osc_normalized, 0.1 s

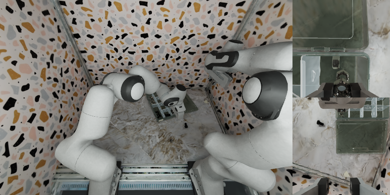R 502 -404 322, 0 1 -100, 94 33 1, 27. L 429 -166 53, 0 1 -100, -94 -34 0, 21. Camera -131 68 894, 65 -1 -76, 0 -100 1

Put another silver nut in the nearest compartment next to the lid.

[0.000, 0.000, 0.000, 0.000, 0.000, 0.000, 0.29, -0.009, 0.009, -0.001, 0.000, 0.000, 0.000, 0.74]
